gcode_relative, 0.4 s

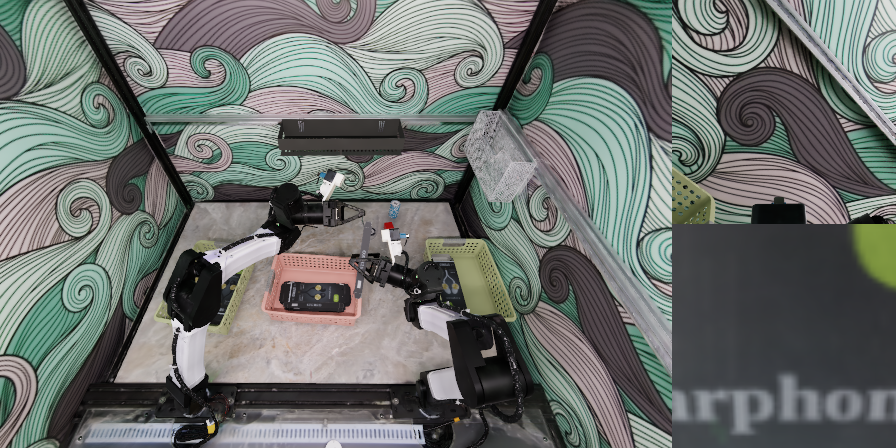R 281 -110 255, 31 94 14, 67 -11 -74, 70. L 369 -124 339, -8 -99 10, -66 13 74, 58. Camera -133 -66 883, 65 1 -76, 0 -100 -1

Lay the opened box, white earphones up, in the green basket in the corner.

T1 G91 G1 X0.0 Y0.0 Z0.0 A0.0 B0.0 C0.0 S65.9
T2 G91 G1 X-0.2 Y0.4 Z-0.3 A0.0 B0.0 C0.0 S50.5
